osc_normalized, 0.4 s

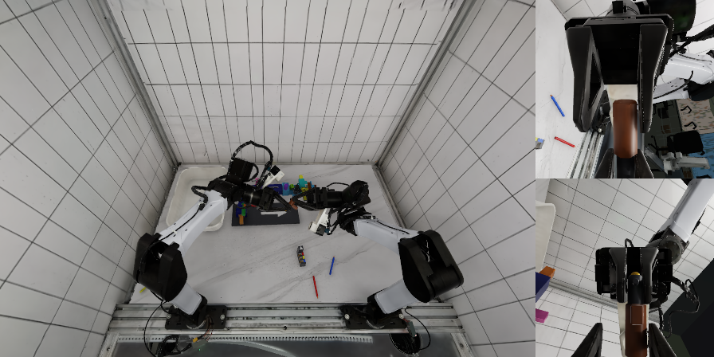R 285 -31 311, -5 100 8, -44 -9 89, 34. L 257 0 308, -23 -94 -25, -46 -11 88, 11. Camera -120 61 893, 65 0 -76, 0 -100 0

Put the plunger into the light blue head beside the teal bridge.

[-0.002, -0.001, 0.003, 0.003, -0.007, -0.001, 0.25, 0.000, 0.000, 0.000, 0.000, 0.000, 0.000, 1.00]
